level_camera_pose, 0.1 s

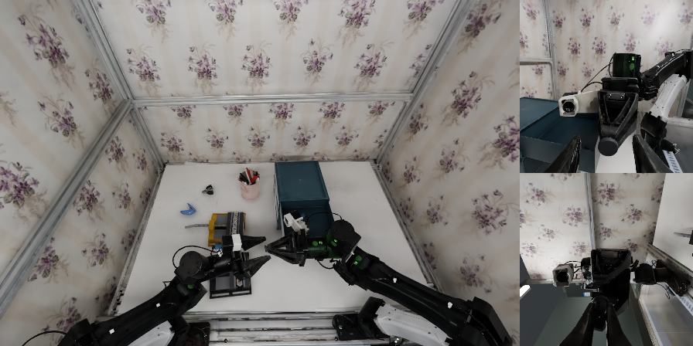R 24 614 270, -100 0 -1, 0 100 -3, 10. L 2 614 268, 95 -20 25, 25 -3 -97, 48. Camera 904, -1 75 66, 100 2 0
R506653317400500499500600497010 L500653317595480525525497403048

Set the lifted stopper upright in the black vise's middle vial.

R506653317400500500500600497000 L500654317595480525524496403048
